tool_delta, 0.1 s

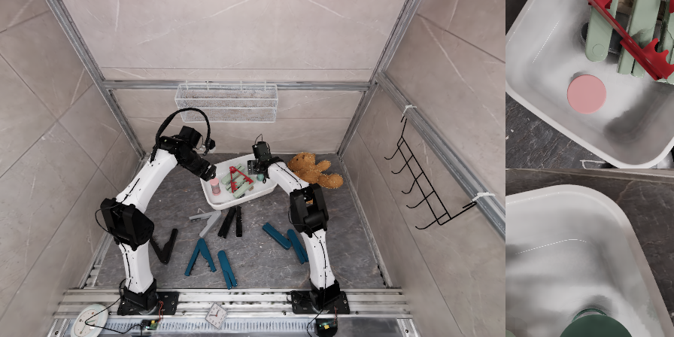R 48 782 674, -6 75 65, 100 -1 10, 91. L -196 669 552, 22 91 34, 83 0 -55, 91. Camera 884, 1 76 65, 100 -1 0

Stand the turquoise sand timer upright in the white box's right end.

R514502426500501500501 L500500500500500500501
